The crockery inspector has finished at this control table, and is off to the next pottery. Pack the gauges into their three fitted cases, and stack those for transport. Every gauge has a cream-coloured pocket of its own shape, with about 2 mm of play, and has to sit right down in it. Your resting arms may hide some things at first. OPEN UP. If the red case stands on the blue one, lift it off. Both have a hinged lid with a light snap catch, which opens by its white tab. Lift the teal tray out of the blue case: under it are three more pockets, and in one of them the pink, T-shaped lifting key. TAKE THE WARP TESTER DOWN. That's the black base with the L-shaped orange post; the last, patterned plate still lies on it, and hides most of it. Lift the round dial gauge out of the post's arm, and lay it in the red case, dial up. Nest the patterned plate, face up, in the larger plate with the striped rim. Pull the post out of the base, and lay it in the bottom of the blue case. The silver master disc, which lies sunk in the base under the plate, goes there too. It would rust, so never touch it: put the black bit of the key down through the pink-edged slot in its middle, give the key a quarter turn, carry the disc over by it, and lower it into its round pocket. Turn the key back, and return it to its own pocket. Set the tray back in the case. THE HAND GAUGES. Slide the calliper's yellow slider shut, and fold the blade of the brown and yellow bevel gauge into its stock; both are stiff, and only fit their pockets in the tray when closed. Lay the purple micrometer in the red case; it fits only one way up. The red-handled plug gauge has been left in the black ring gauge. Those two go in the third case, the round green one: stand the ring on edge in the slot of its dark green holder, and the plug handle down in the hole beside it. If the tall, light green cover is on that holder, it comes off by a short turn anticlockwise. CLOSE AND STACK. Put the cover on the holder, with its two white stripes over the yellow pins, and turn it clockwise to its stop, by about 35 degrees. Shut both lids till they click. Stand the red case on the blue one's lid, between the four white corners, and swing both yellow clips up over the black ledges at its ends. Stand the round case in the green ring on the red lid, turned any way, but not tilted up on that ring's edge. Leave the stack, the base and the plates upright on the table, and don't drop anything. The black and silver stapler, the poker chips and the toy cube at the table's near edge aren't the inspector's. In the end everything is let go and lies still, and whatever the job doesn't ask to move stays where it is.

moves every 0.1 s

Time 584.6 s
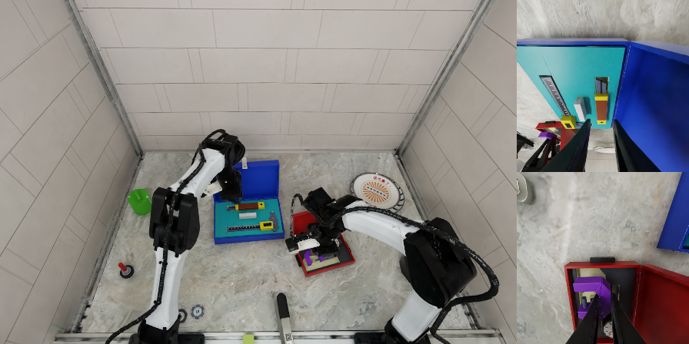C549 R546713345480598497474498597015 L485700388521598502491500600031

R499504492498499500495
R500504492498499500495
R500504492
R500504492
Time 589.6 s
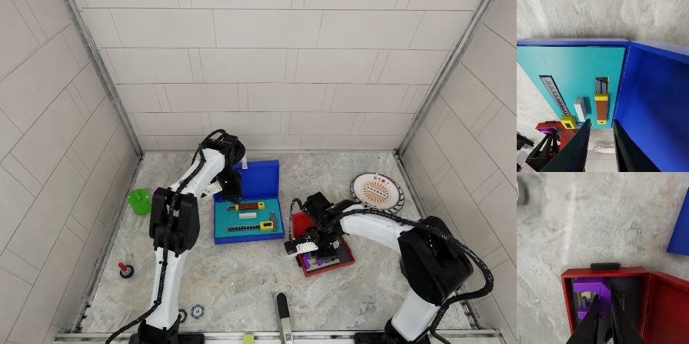C549 R545717344479598496476499597015 L485700388521598502491500600031

R503509497499500499504
R503508497
R503508497499500499490
R503508497
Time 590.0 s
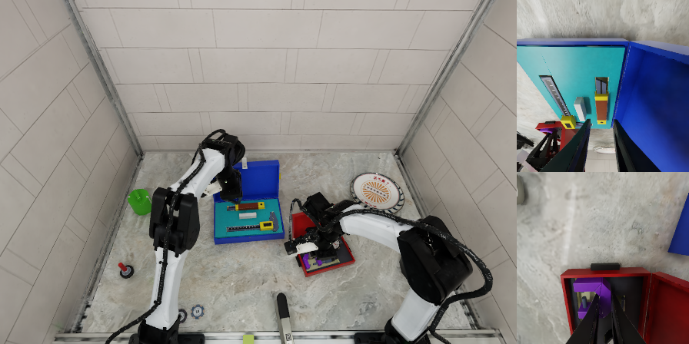C549 R545717344479598495475499597015 L485700388521598502491500600031

R503507496499500499504
R504507496
R504504495498500498490
R504501494
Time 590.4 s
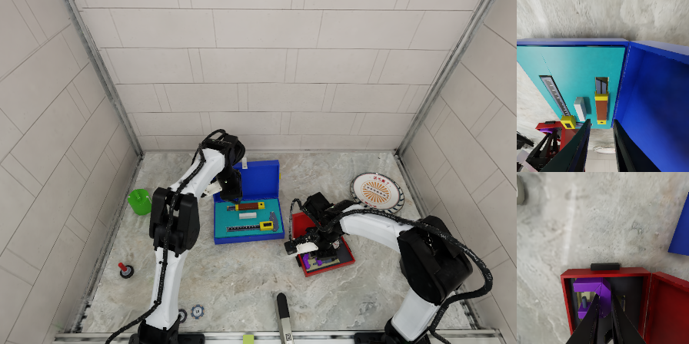C549 R545717344479598495476499597015 L485700388521598502491500600031

R504499495499500498504
R502496496
R502496496499500499490
R503496496
